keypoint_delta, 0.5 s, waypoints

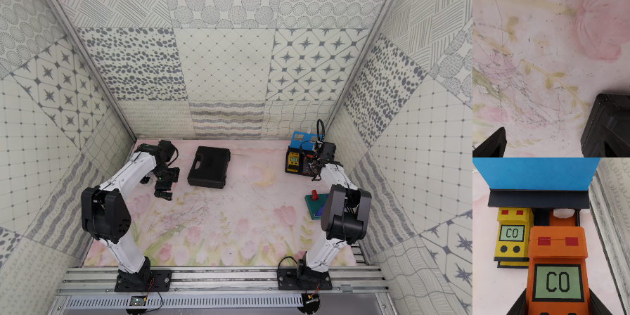R 373 769 564, 12 80 59, 98 0 -20, 52. L -279 756 430, 6 100 -2, 7 2 100, 92. Camera 878, 0 78 63, 100 -1 0

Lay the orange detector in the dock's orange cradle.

R513524516517494505493495505 L500500500501500505500500496
